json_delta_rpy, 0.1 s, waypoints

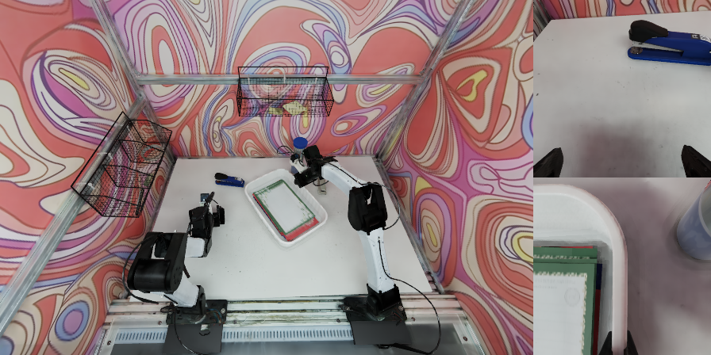R 522 -85 61, 34 37 -87, 55 -82 -13, 8. L 374 311 67, 88 12 -45, 9 -99 -9, 91. Camera -123 64 882, 64 0 -77, -1 -100 0

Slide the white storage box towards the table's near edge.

{"right": {"position": {"x": -5.3, "y": 0.0, "z": 2.0}, "rotation": {"roll": 0.1, "pitch": -0.3, "yaw": 0.0}, "grip": 0.00}}
